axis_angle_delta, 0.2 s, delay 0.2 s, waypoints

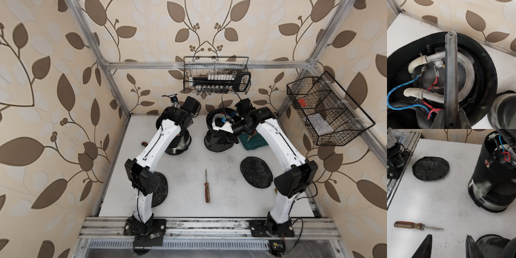R 328 -41 285, -7 78 -62, 100 9 0, 34. L 444 146 287, 65 24 -72, 39 -92 4, 14. Camera -97 55 909, 61 2 -79, 1 -100 -2

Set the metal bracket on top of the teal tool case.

right position: 0.0 0.0 0.1; rotation: -0.97 -0.23 -0.05 0.4; gripper: 3.5
left position: 0.0 0.0 0.1; rotation: -0.98 -0.19 -0.06 0.2; gripper: 0.0
